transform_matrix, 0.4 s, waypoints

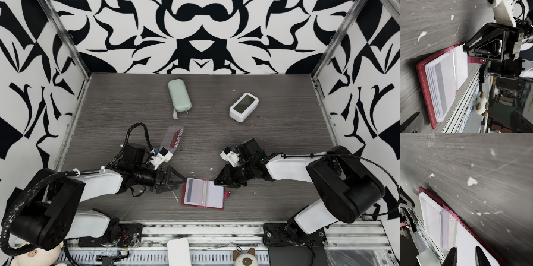R 177 -60 23, -9 73 -68, 7 -68 -73, 18. L 158 84 70, -8 -92 -38, -5 -38 92, 87. Camera -93 18 839, 51 -1 -86, 0 -100 1
right matrix: 0.993 0.072 -0.093 0.177 0.117 -0.676 0.727 -0.060 -0.011 -0.733 -0.680 0.023; gripper: 0.018
left matrix: 0.996 -0.048 -0.079 0.158 -0.091 -0.378 -0.921 0.084 0.014 0.925 -0.380 0.070; gripper: 0.087

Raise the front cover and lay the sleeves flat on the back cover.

right matrix: 0.993 0.039 -0.107 0.170 0.103 -0.717 0.690 -0.068 -0.050 -0.696 -0.716 0.012
left matrix: 0.995 -0.028 -0.097 0.151 -0.101 -0.344 -0.934 0.083 -0.007 0.939 -0.345 0.056; gripper: 0.088
